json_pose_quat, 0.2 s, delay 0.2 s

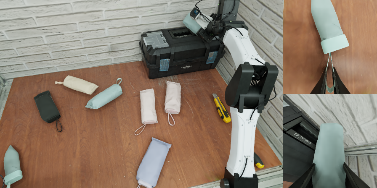R 650 -449 240, 86 -8 -50, 31 -69 65, 55. L 149 408 25, 46 -6 -89, 3 -100 8, 15. Camera -41 -1 701, 61 -13 -78, -21 -98 0
{"right": {"position": [0.650, -0.449, 0.240], "rotation": [0.228, 0.805, 0.320, 0.444], "gripper": 0.055}, "left": {"position": [0.149, 0.408, 0.025], "rotation": [0.036, 0.971, 0.024, 0.233], "gripper": 0.015}}

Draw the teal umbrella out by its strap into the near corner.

{"right": {"position": [0.659, -0.460, 0.223], "rotation": [0.240, 0.812, 0.304, 0.437], "gripper": 0.022}, "left": {"position": [0.150, 0.411, 0.019], "rotation": [0.026, 0.971, 0.017, 0.238], "gripper": 0.000}}
